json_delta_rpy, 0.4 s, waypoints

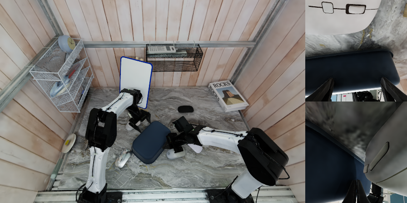R 233 -13 49, -4 64 -77, -94 -27 -18, 0. L 359 102 68, -27 -40 -88, 71 -70 10, 74. Camera -48 62 800, 63 -1 -77, -2 -100 0

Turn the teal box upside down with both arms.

{"right": {"position": {"x": 2.3, "y": -11.5, "z": 5.9}, "rotation": {"roll": -1.1, "pitch": -0.9, "yaw": -1.0}}, "left": {"position": {"x": 4.8, "y": 20.8, "z": -15.9}, "rotation": {"roll": 5.5, "pitch": 2.8, "yaw": 1.3}, "grip": 0.82}}
